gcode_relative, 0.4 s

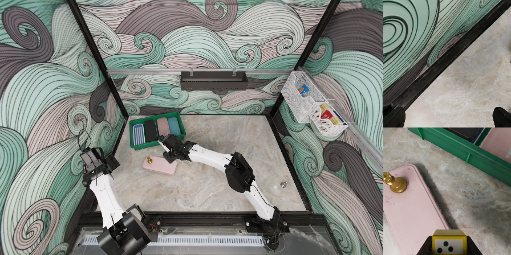R 338 192 104, 41 46 -79, 75 -67 0, 29. L 210 496 185, 46 48 -75, 71 -70 -1, 93. Camera -128 50 895, 65 1 -76, 1 -100 -1

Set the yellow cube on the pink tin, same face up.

T1 G91 G1 X-13.3 Y37.3 Z-14.0 A-0.2 B0.0 C5.0 S0.0
T2 G91 G1 X0.0 Y0.0 Z0.0 A0.0 B0.0 C0.0 S93.8
